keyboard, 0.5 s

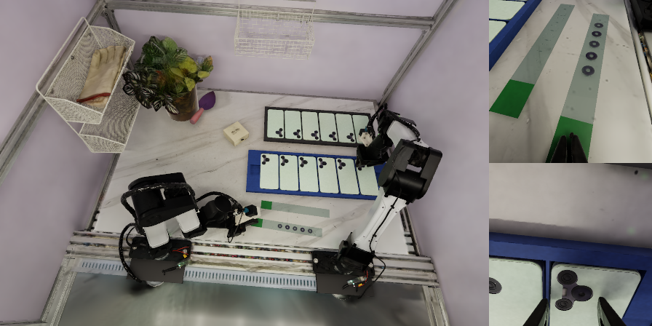R 491 884 500, -3 100 -1, 100 3 5, 39. L 57 906 272, 87 49 10, 11 1 -99, 2. Camera 919, 2 87 49, 100 -2 0

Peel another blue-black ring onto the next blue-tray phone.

R> a44 r6 s51 e2 x19
